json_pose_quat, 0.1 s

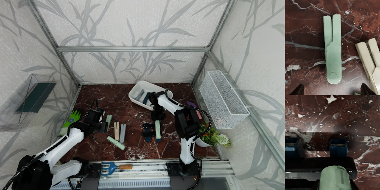R 292 -162 81, -21 -1 -98, 0 -100 1, 32. L 262 229 94, 48 -7 -88, -14 -99 0, 70. Camera -108 -38 891, 63 -2 -78, -2 -100 1
{"right": {"position": [0.292, -0.162, 0.081], "rotation": [0.005, 0.994, -0.001, -0.105], "gripper": 0.032}, "left": {"position": [0.262, 0.229, 0.094], "rotation": [0.017, 0.966, -0.070, 0.248], "gripper": 0.070}}

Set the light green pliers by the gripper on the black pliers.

{"right": {"gripper": 0.000}, "left": {"position": [0.262, 0.229, 0.091], "rotation": [0.016, 0.967, -0.070, 0.245]}}
